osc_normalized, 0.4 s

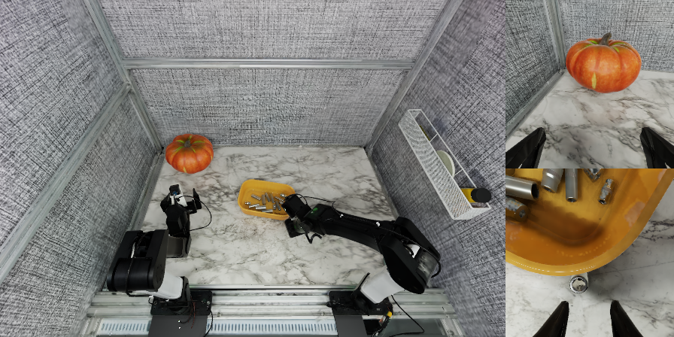R 260 -107 43, 34 6 -94, 32 -95 6, 40. L 366 350 124, 96 23 -18, 23 -97 0, 92. Camera -109 66 872, 63 0 -78, 0 -100 0

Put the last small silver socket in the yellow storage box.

[0.025, -0.002, -0.091, 0.002, 0.001, 0.011, 0.14, 0.000, 0.000, 0.000, 0.000, 0.000, 0.000, -1.00]
